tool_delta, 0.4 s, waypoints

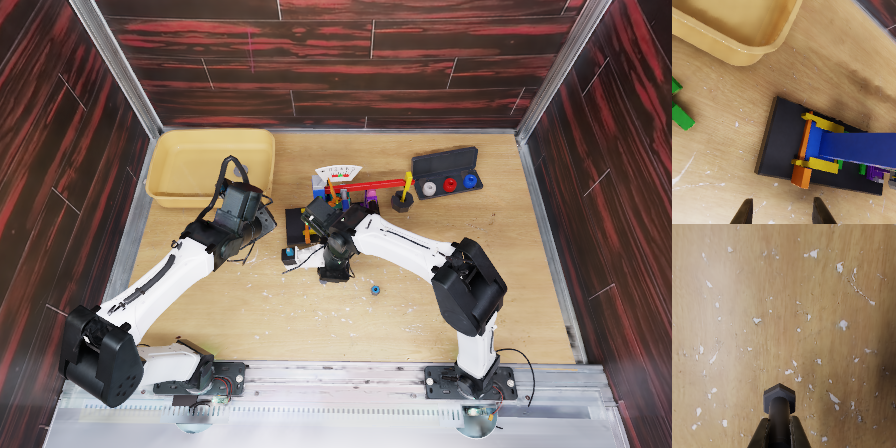R -35 895 366, -28 96 -5, -3 4 100, 12. L -179 815 471, 15 75 64, 82 -45 34, 33. Camera 981, -1 87 49, 100 1 0

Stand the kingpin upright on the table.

R485505536495489502488 L504463532538494475500
